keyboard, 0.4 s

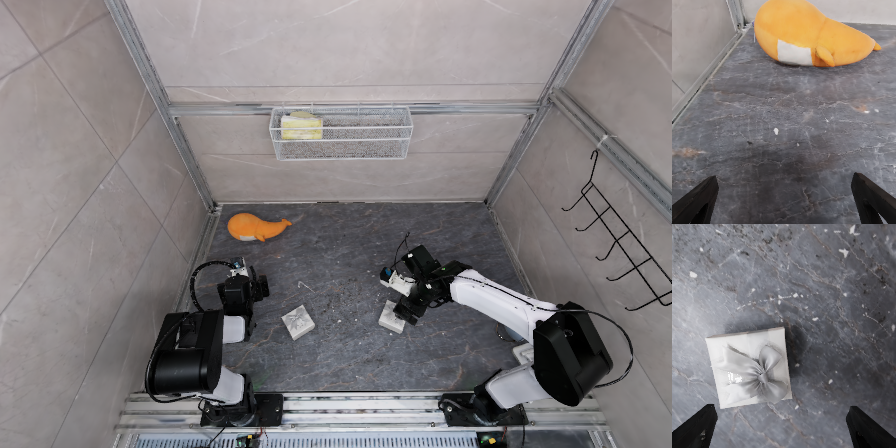R 205 812 382, -19 96 20, 55 -7 83, 95. L -293 836 470, -24 51 83, 97 4 25, 95. Camera 901, 0 76 64, 100 0 0

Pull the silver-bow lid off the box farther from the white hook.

R> a10 f4 s7 k3 q3 l1
